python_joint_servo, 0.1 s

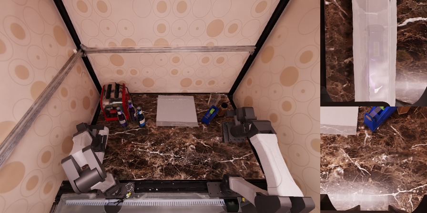R joints -2 63 70 -73 -1 -2, 193 -308 199, 41 0 -91, 1 -100 0, 50. L joints 34 82 48 -42 8 32, 203 439 40, 27 2 -96, 2 -100 -1, 54. Camera -125 62 876, 64 -1 -77, -1 -100 0
right.servo_j([-0.027, 1.098, 1.226, -1.282, -0.018, -0.038])
right.gripper.move(0.050)
left.servo_j([0.586, 1.436, 0.840, -0.732, 0.134, 0.550])
left.gripper.move(0.054)

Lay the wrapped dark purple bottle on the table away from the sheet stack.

left.servo_j([0.585, 1.491, 0.819, -0.706, 0.141, 0.575])
left.gripper.move(0.037)
